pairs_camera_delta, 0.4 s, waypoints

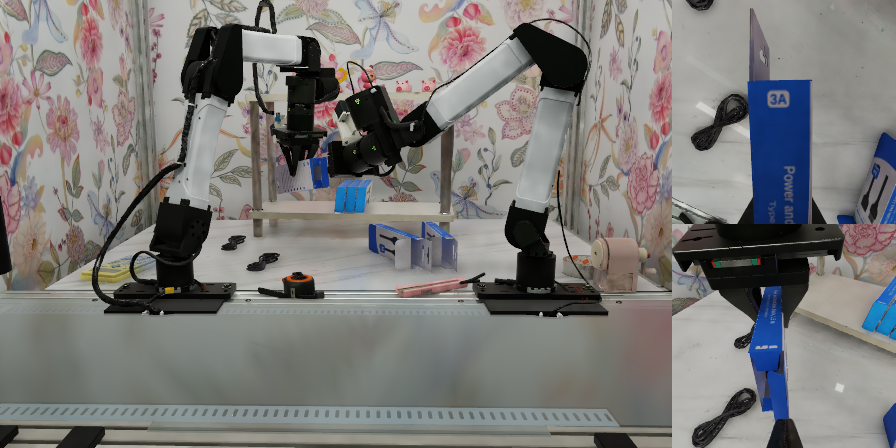R -6 -109 1289, -51 16 85, 85 -3 52, 0. L -81 -114 1388, -5 96 28, 85 -10 52, 21. Camera 333, -1 -98 -19

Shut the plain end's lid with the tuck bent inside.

R: position x=+14 y=-6 z=+19 rotation rx=+0.1 ry=-33.8 rz=-1.3 | L: position x=+0 y=+0 z=+0 grip=-1
